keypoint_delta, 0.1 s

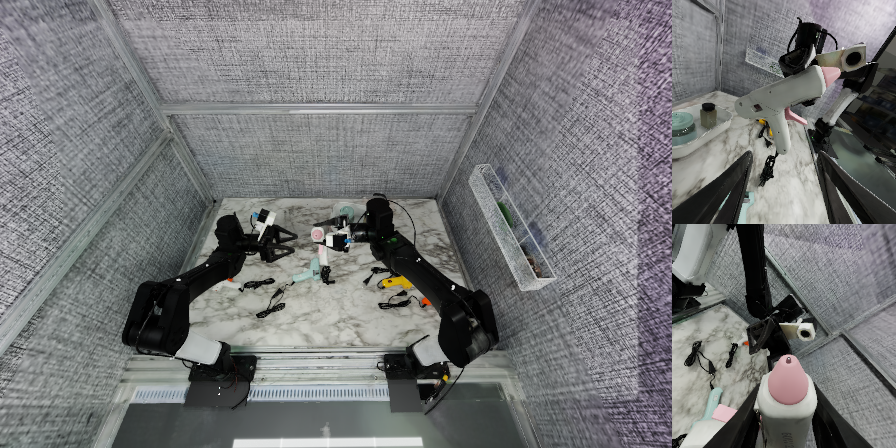R -50 559 417, -99 11 6, -4 -73 68, 43. L -137 619 426, 100 1 1, 1 -32 -95, 69. Camera 887, 0 78 63, 100 0 0

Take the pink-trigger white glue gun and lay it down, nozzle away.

R498473493496447518501504453 L500500500500501504500499496
